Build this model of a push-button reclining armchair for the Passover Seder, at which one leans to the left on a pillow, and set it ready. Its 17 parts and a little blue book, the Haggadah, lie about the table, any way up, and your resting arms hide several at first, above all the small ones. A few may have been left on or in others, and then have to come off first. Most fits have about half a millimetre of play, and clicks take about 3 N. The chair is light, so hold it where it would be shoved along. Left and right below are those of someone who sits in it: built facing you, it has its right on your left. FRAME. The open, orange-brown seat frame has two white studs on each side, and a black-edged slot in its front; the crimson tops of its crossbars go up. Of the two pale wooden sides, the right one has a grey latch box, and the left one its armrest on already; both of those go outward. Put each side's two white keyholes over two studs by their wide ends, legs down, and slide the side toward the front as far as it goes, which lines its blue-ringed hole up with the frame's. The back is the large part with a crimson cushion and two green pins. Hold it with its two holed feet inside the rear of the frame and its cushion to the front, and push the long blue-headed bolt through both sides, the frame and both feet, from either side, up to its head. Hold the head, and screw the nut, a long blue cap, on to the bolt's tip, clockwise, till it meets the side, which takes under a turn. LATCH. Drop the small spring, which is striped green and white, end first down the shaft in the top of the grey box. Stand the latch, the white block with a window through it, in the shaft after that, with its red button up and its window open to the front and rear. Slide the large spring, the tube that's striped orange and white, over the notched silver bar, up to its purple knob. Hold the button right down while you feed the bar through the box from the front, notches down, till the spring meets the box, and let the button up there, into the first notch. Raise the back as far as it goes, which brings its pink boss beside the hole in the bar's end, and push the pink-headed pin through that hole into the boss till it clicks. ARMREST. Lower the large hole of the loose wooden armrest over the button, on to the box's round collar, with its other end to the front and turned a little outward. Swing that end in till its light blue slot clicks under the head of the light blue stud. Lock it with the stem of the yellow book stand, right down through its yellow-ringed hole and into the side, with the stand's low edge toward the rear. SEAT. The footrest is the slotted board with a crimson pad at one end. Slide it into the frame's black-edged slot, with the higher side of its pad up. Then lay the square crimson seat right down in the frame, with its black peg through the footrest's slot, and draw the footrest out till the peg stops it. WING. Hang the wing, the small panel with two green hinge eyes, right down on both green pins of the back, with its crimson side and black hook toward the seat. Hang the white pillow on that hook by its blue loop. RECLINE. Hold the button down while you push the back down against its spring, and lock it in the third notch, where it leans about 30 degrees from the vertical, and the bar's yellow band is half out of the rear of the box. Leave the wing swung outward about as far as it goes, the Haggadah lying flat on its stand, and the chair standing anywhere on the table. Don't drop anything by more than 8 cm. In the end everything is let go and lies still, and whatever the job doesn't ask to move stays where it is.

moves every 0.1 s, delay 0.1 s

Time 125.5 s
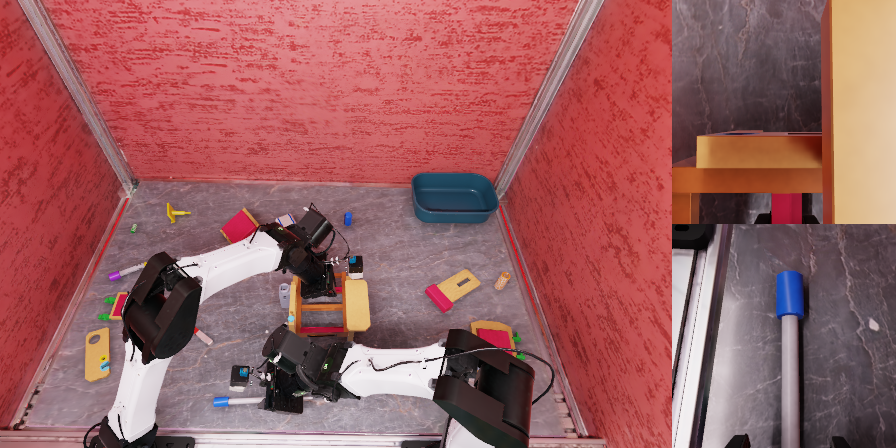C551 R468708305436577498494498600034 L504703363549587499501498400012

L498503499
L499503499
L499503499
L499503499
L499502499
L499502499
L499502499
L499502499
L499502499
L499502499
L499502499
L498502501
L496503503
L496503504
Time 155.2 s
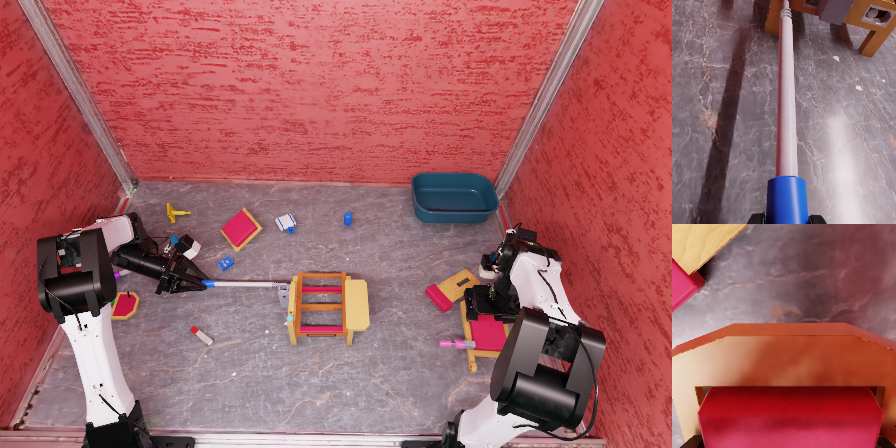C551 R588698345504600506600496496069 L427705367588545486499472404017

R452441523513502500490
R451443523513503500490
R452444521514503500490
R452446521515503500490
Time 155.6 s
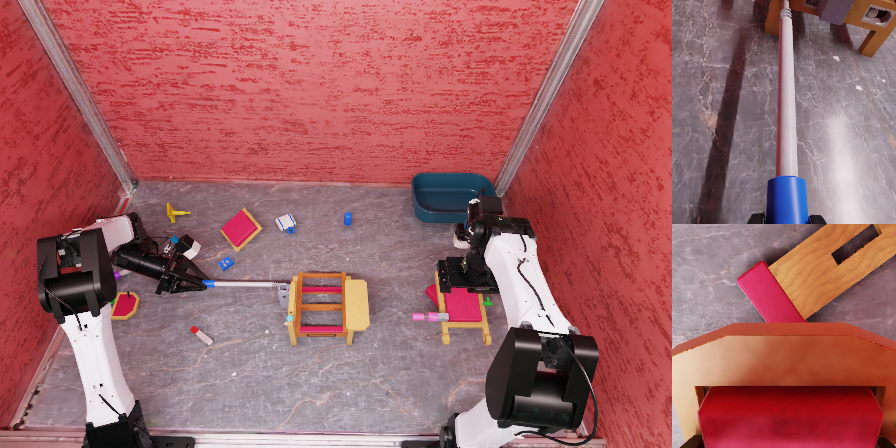C551 R573684354504599516600496499069 L427705367588545486499472404017

R451448522515504500490
R457457521514504500490
R463467521512504500490
R470475520511505499490
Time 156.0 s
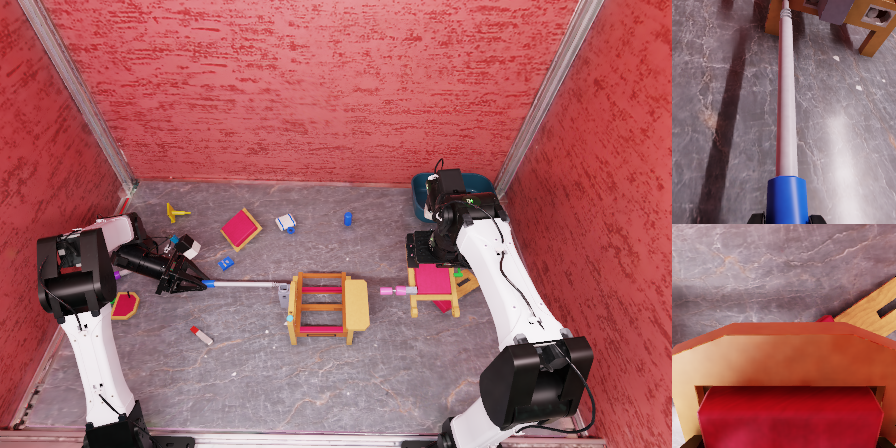C551 R553669363504595531600496502069 L427705367588545486499472404017

R481481516509504499490
R478479518511503500490
R474478521513503500490
R466475526515502500490
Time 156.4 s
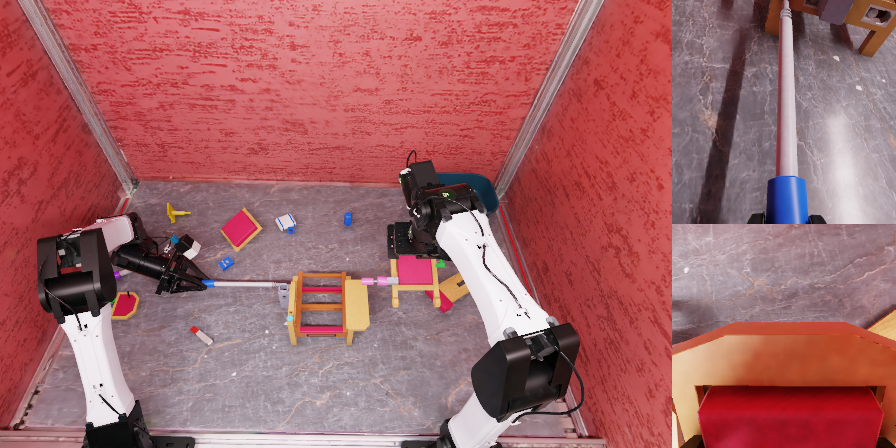C551 R545666366505594535600494501069 L427705367588545486499472404017

R472478524513502501490
R473479525514502501490
R472480526515503501490
R466479529517502502490
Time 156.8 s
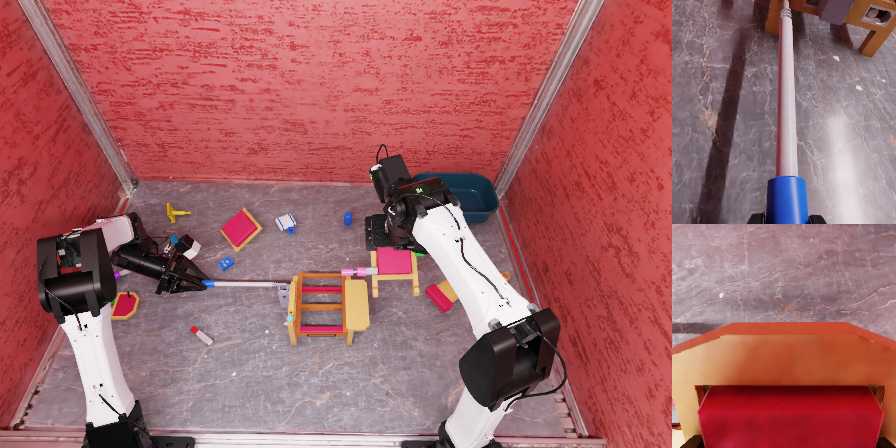C551 R534664372506591542600493502069 L427705367588545486499472404017

R470479525515501502490
R470480526516502503490
R469480527517503503490
R462481529518502503490
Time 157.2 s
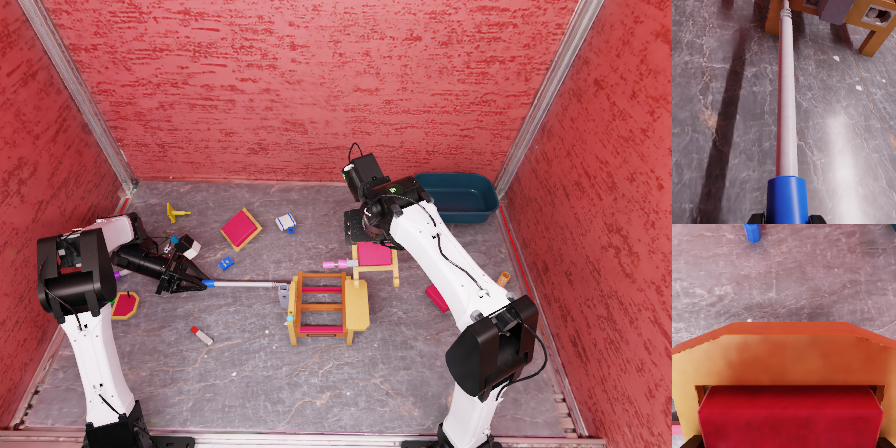C551 R524664377506587549600492503070 L427705367588545486499472404017

R468482525516502503490
R469483527516502504490
R469484528517503504490
R463484531519502504490
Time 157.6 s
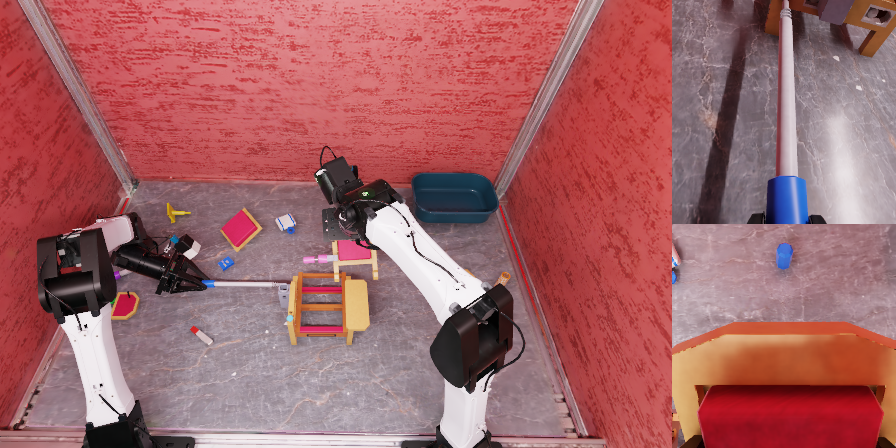C551 R514665381505584555599491504070 L427705367588545486499472404017

R469484526516502504490
R470485526516502504490
R474483526516502504490
R474482527517502505490
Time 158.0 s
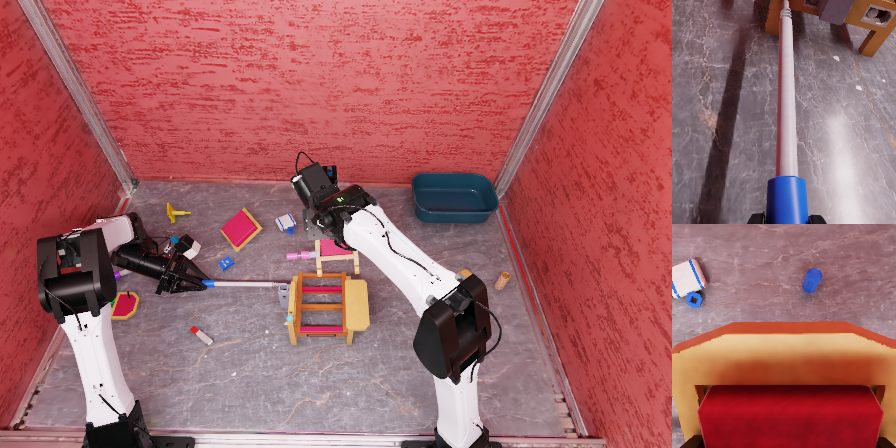C551 R503669386505579562599490505070 L427705367588545486499472404017

R477482523515502505490
R483485517513502505490
R489485513512503505490
R492487510511503504490
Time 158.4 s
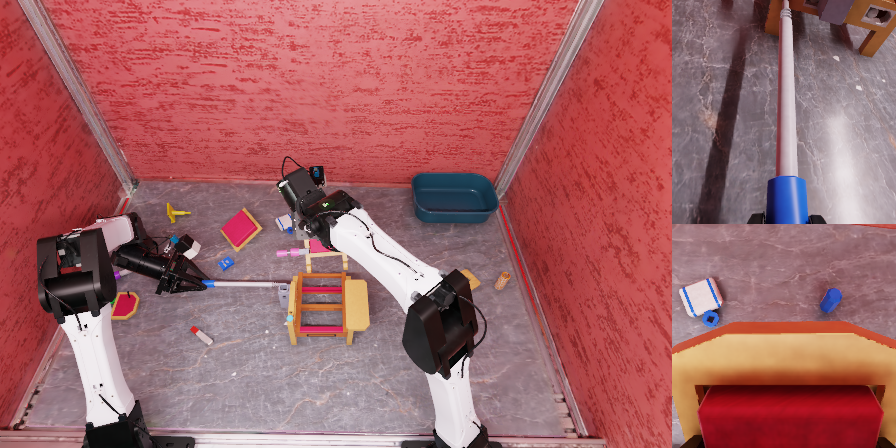C551 R497671390504575566599490505070 L427705367588545486499472404017

R494491507510503504490
R496489507509503503490
R498487506509503504490
R499484506509503505490
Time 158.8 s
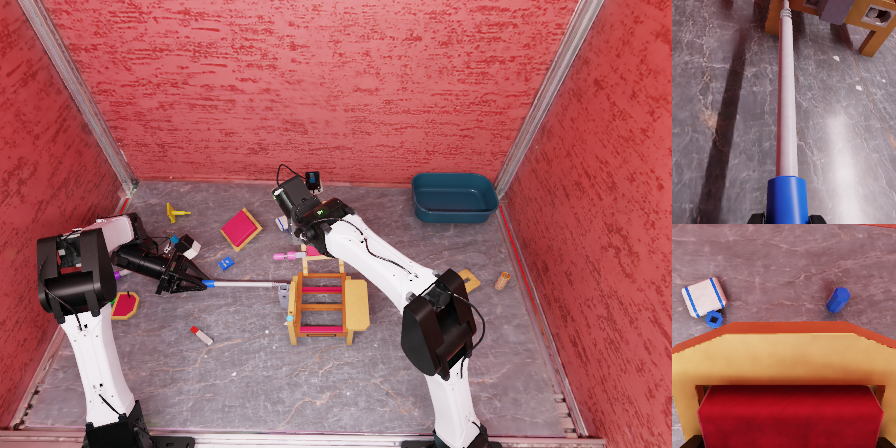C551 R495674389505573568599489505070 L427705367588545486499472404017

R500486505508502504490
R500483504508502505490
R499476506509502505490
R499472506510502506490
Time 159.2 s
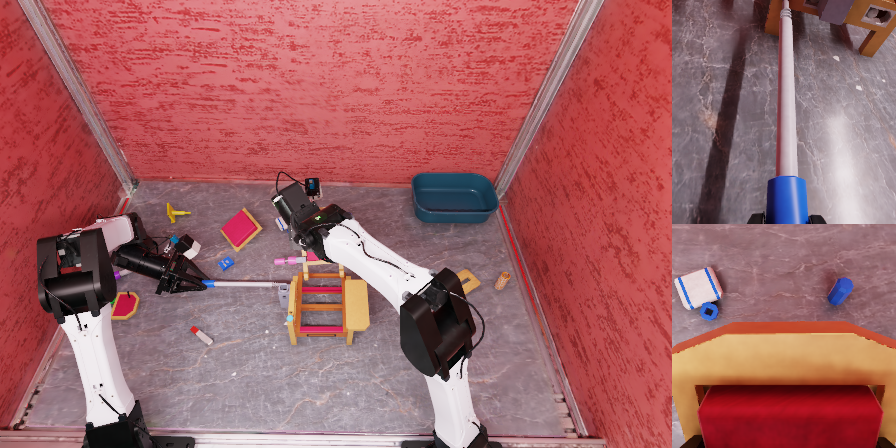C551 R495678389506574567599488505070 L427705367588545486499472404017

R499469507510502506490
R500470507510502506490
R500469507509502506490
R501469506509502505490
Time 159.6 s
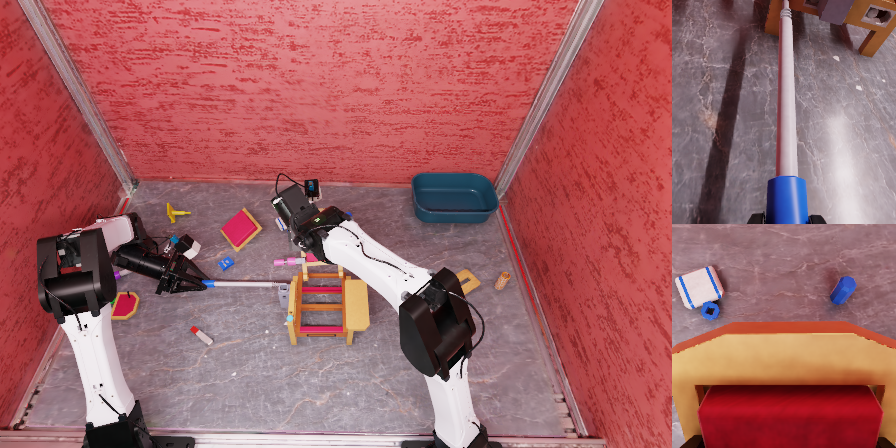C551 R495679389506574567599488504070 L427705367588545486499472404017

R501470506509502505490
R500476505507502504490
R500487503504501502490
R499499502
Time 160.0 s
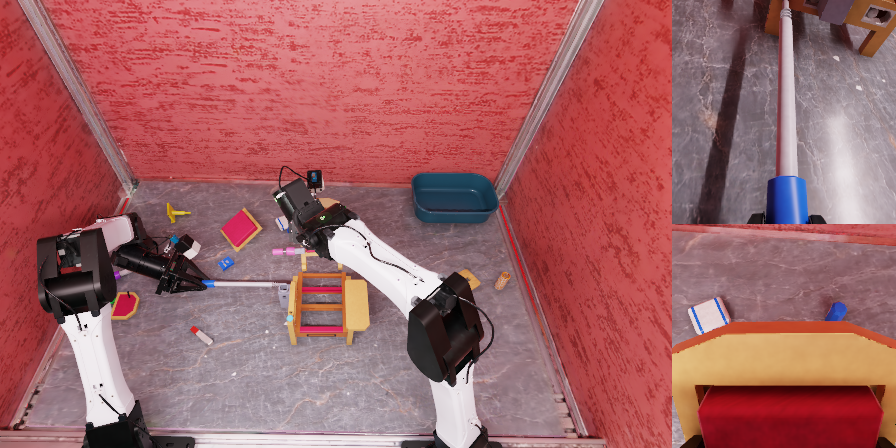C551 R495671390504568573600492502070 L427705367588545486499472404017

R499504501
R498504501
R499504501
R499504501
R499504501
R499503501
R499503500
R499504500
R499505500
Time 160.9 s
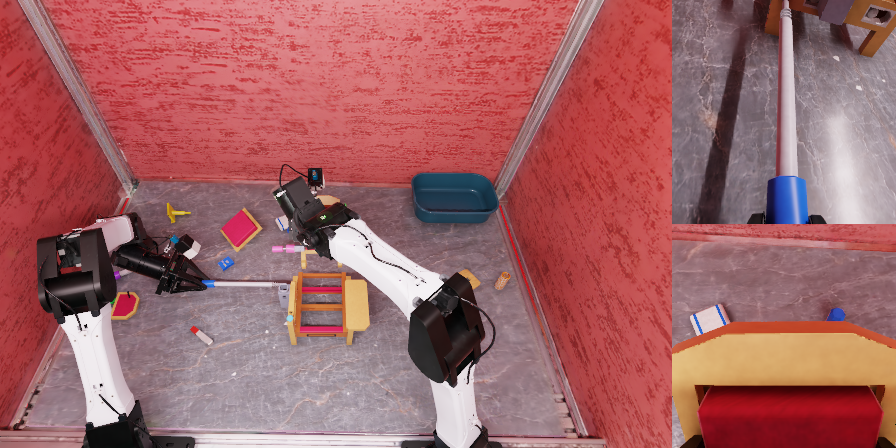C551 R495670390504567574600493501070 L427705367588545486499472404017

R499505500
R499510496
R500513491499500498490
R501512491
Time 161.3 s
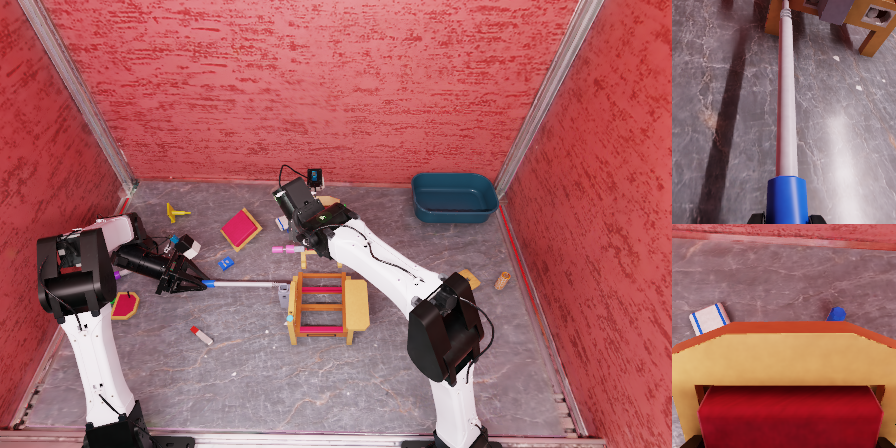C551 R495671390504568574600492502070 L427705367588545486499472404017

R502514489
R503510490501501498490
R504507490
R504501492
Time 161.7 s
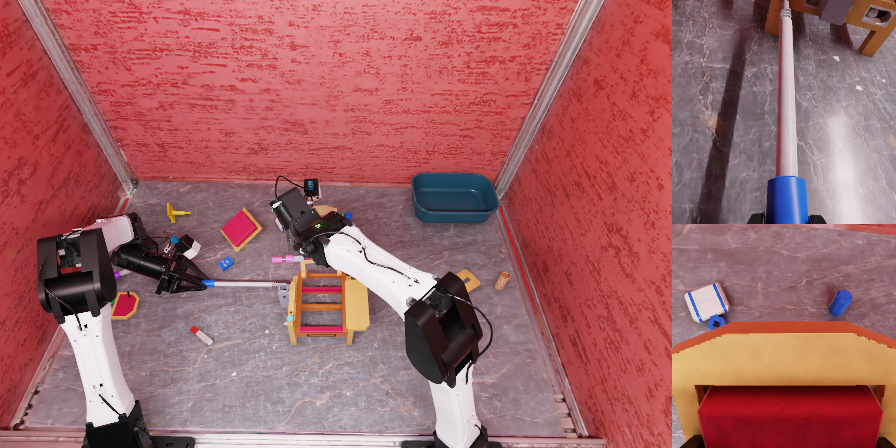C551 R494677388505569572599489503070 L427705367588545486499472404017

R504498494502502501490
R505496496503502501490
R506497496503502501490
R506499496502502501490
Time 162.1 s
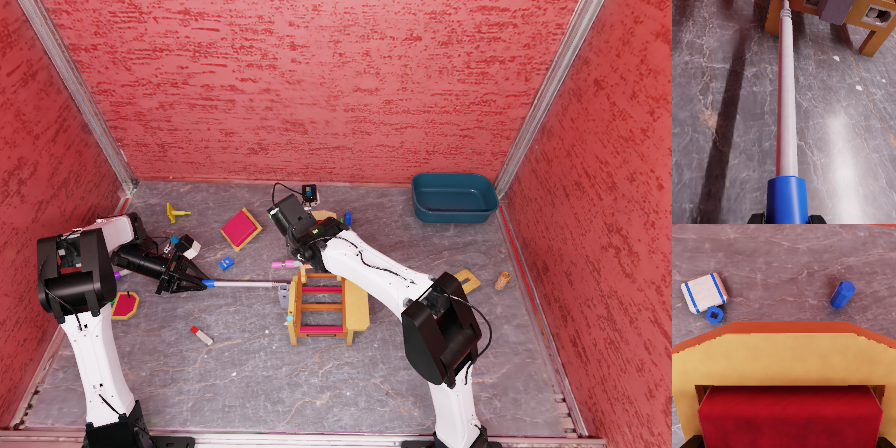C551 R494679387506570572599488503070 L427705367588545486499472404017

R505499496502501501490
R504495497503501502490
R504494497503501502490
R504492497502501502490
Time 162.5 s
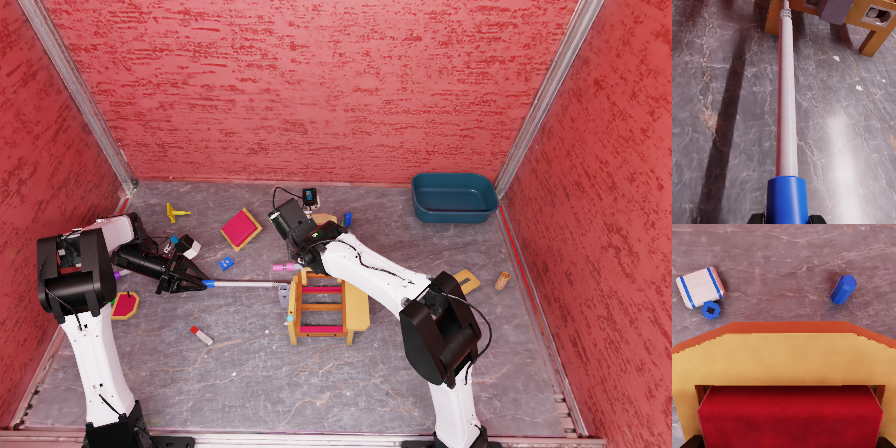C551 R494681386507569572599487503070 L427705367588545486499472404017

R505492497
R505492496
R505492496
R504493497
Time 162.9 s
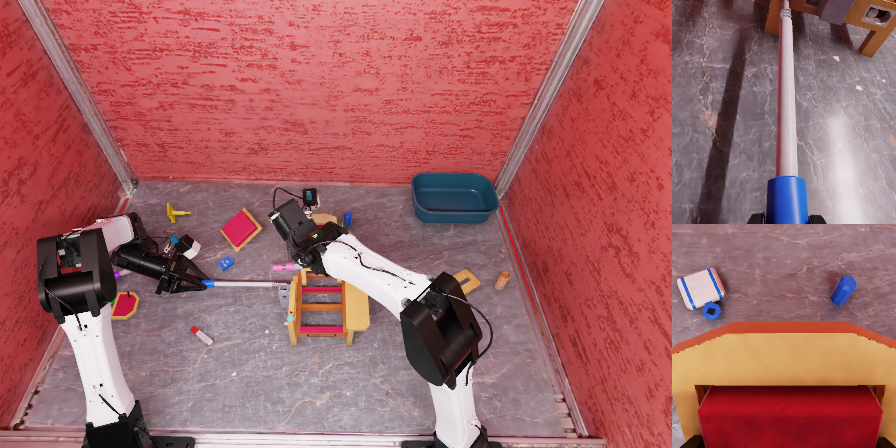C551 R494681386506569572599488503070 L427705367588545486499472404017

R503494498
R502495499
R501498500
hold
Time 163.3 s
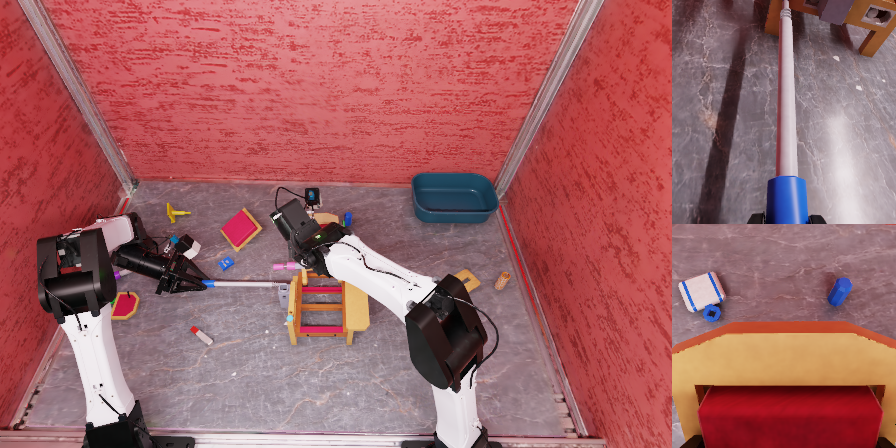C551 R495679385506568573599489502070 L427705367588545486499472404017

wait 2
R499501500
R497502500
R497503500500500501490
R498504501500500502490
R499505501500500503490
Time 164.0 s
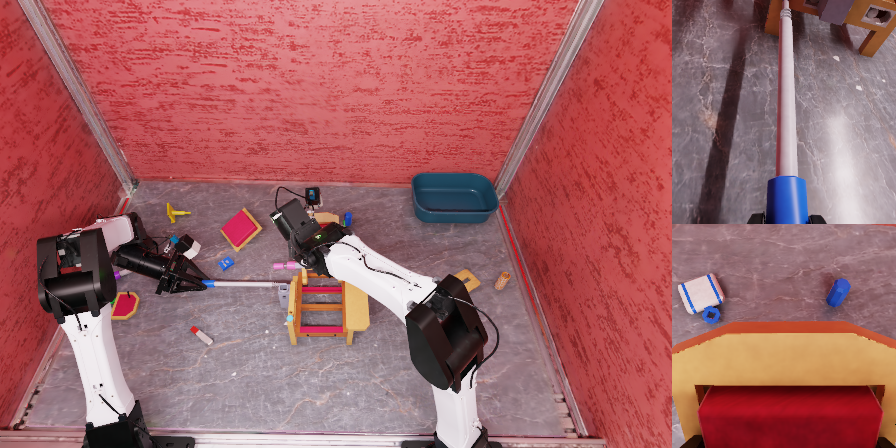C551 R495679385506568573599489502070 L427705367588545486499472404017

R501506501499500504490
R501505501499500506490
R501505501499499506490
R499506500498499506490
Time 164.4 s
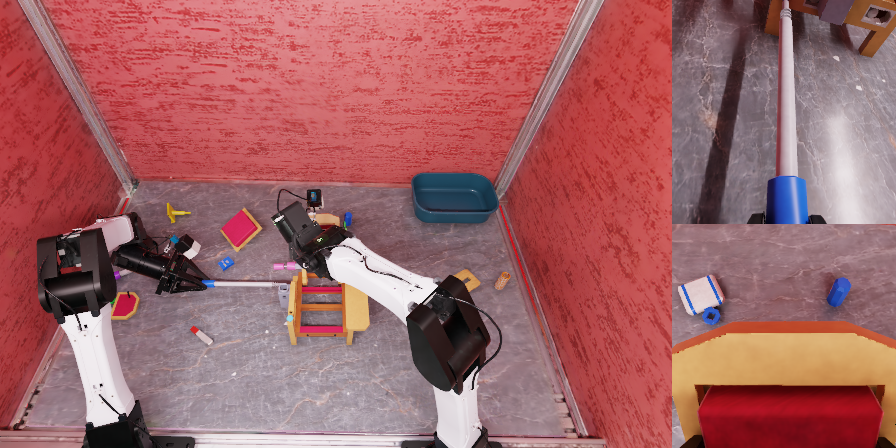C551 R495680385506567574600491501070 L427705367588545486499472404017

R498507501498499504490
R497507501497499503490
R497507501497499503490
R497507501497499503490
R497507501497499503490
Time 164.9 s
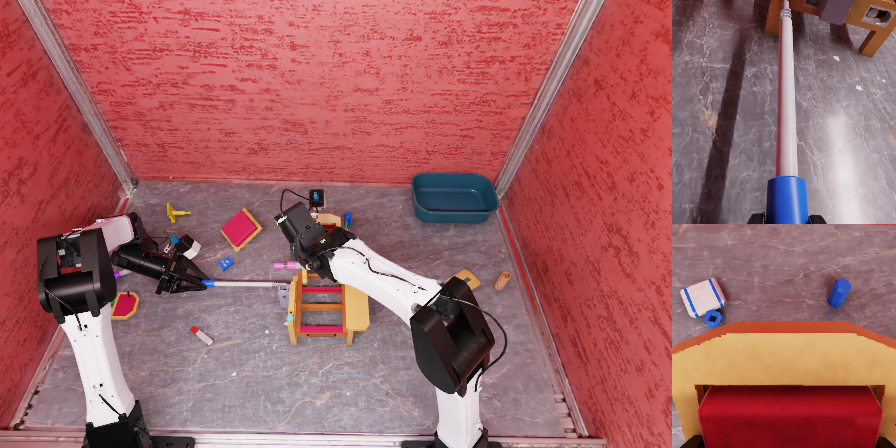C551 R496679385504567574600493501070 L427705367588545486499472404017

R497507500497499503490
R496507500498499502490
R497507500
R497506500
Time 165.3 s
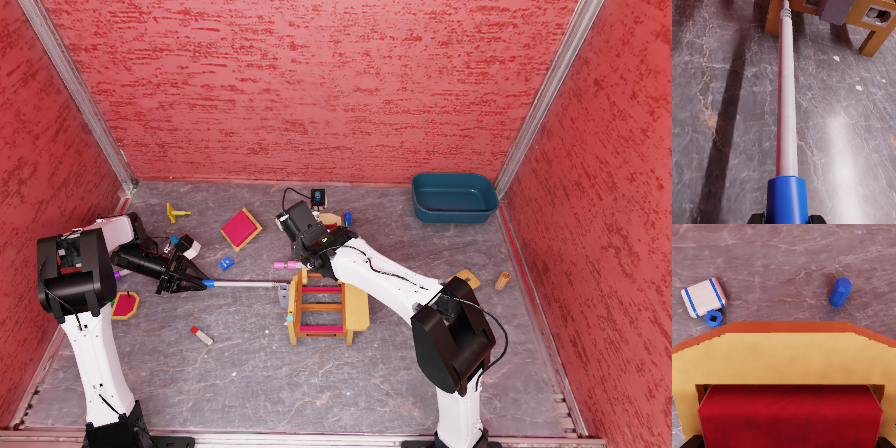C551 R496680385503567574600494501070 L427705367588545486499472404017

R497506499
R497506499
R497506499
R497505499
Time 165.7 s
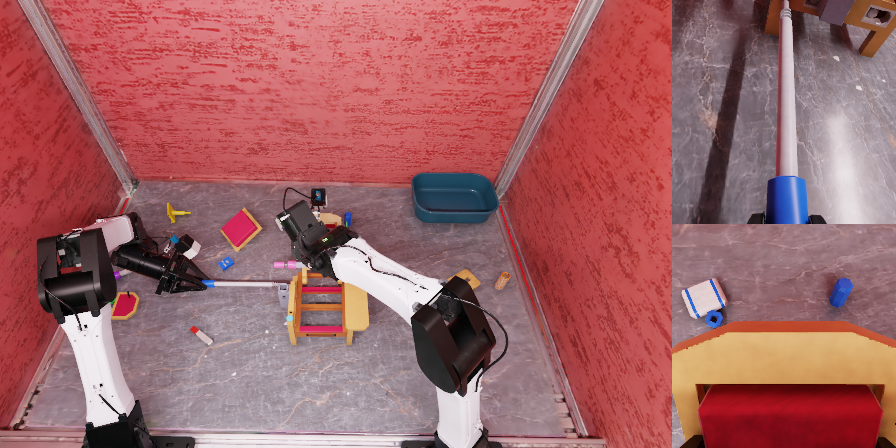C551 R496680386503567574600495501070 L427705367588545486499472404017

R498505499
R498505499
R499505500
R499505500
R499504500
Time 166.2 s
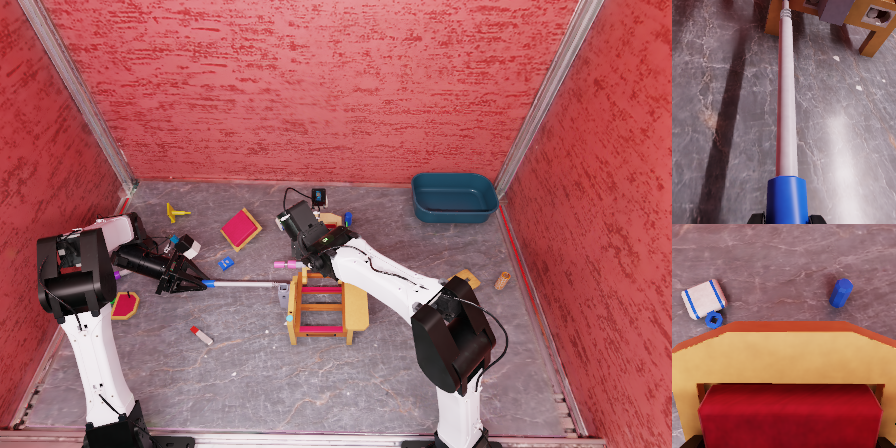C551 R496680386503567574600495501070 L427705367588545486499472404017

R499504499
R499504499
R499504499
R499504499
R499504499
R499504499
R499503499
R499503499
R499503498
R499503498
R501505498499499501490
R502507498499499503490
R502509498499499503490
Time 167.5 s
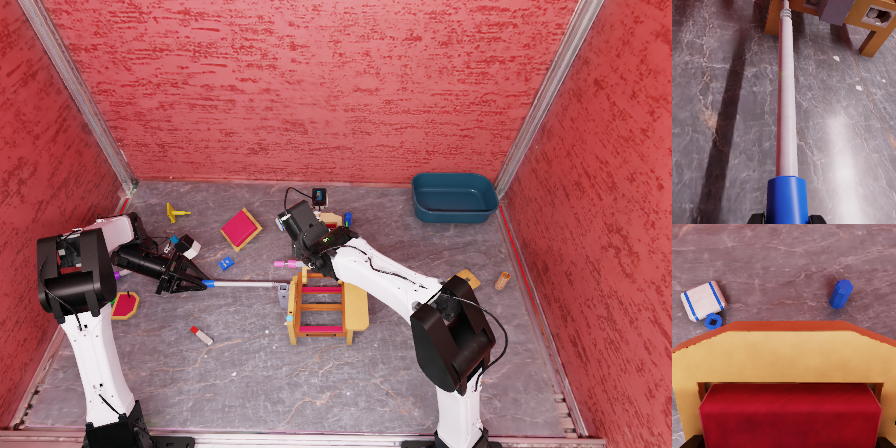C551 R497680387503567574600496500070 L427705367588545486499472404017

R502511496499499503490
R501512493497498502490
R500514491496498501490
R500513489495498499490
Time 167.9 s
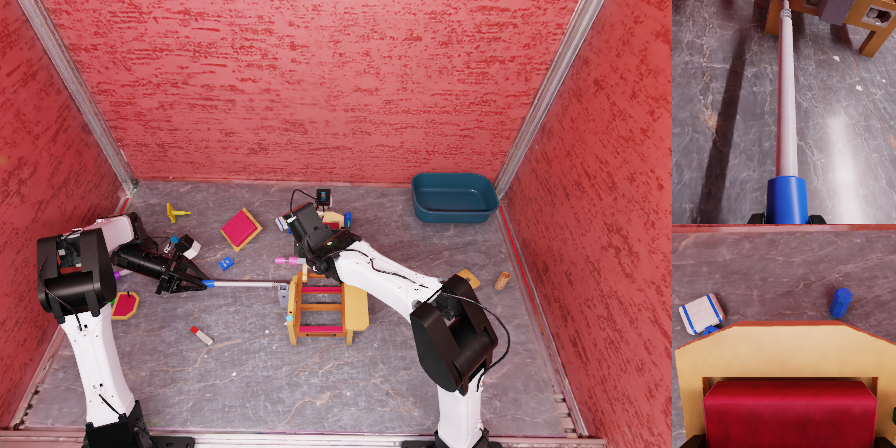C551 R497681389501564577600499499070 L427705367588545486499472404017

R499512488494497499490
R501508489496497496490
R503506490496496494490
R504505491497497493490
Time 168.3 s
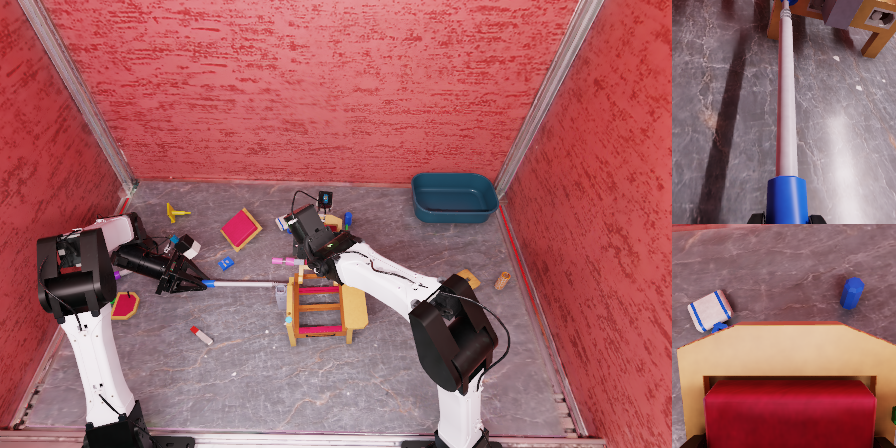C551 R496683388498565576600505498070 L427705367588545486499472404017

R504505491497497492490
R505505491497497492490
R505505491497497493490
R505504492498498493490
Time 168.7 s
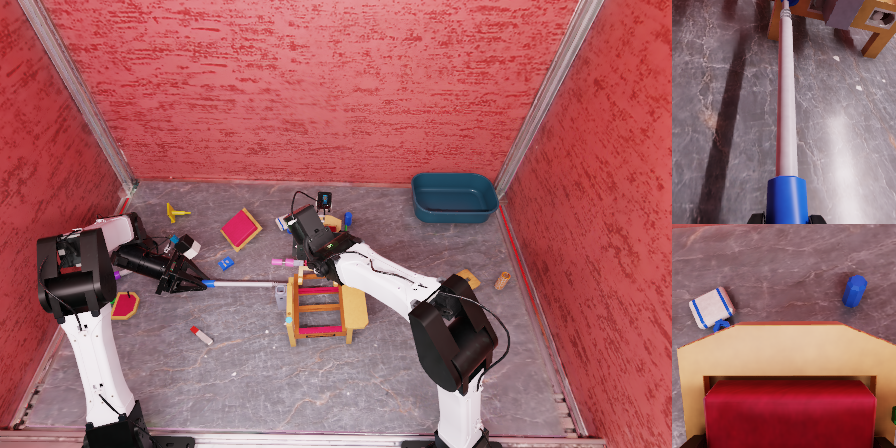C551 R496684388498566575600505499070 L427705367588545486499472404017

R505503493498498494490
R505503494498498494490
R505503494498498495490
R505503494498499495490
